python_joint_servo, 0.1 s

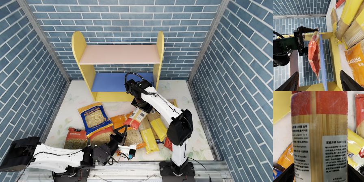R joints 38 108 106 -84 15 70, 311 -115 194, 20 -16 -97, -56 -83 2, 81. L joints -85 72 24 36 -51 82, 158 -6 203, 83 -55 -12, -9 8 -99, 74. Camera -123 -65 881, 64 -1 -77, -1 -100 0
right.servo_j([0.664, 1.878, 1.846, -1.460, 0.261, 1.229])
right.gripper.move(0.081)
left.servo_j([-1.484, 1.253, 0.426, 0.637, -0.884, 1.439])
left.gripper.move(0.074)

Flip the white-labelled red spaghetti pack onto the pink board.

right.servo_j([0.661, 1.886, 1.854, -1.465, 0.252, 1.226])
right.gripper.move(0.041)
left.servo_j([-1.496, 1.253, 0.435, 0.640, -0.912, 1.446])
left.gripper.move(0.075)
